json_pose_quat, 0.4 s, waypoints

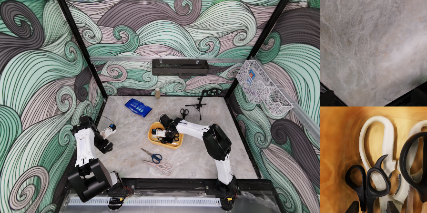R 290 25 28, 5 25 -97, 99 -16 1, 32. L 202 390 138, 14 -10 -99, -60 -80 -1, 88. Camera -124 65 893, 64 0 -77, 1 -100 1
{"right": {"position": [0.290, 0.025, 0.028], "rotation": [0.079, -0.756, -0.642, -0.101], "gripper": 0.032}, "left": {"position": [0.202, 0.390, 0.138], "rotation": [0.024, 0.945, -0.316, 0.082], "gripper": 0.088}}

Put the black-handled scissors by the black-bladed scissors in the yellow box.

{"right": {"position": [0.288, 0.024, 0.076], "rotation": [0.078, -0.764, -0.633, -0.098], "gripper": 0.033}, "left": {"rotation": [0.024, 0.945, -0.315, 0.082], "gripper": 0.089}}
